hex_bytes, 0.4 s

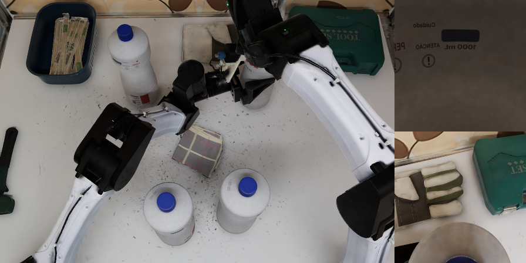R 138 602 475, 22 70 68, 96 -3 -27, 30. L 147 722 481, 95 -11 29, 29 -3 -96, 77. Camera 854, -1 92 40, 100 1 0

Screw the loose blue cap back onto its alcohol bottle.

8097FE8007C980582ED837EE80B80680580080A565
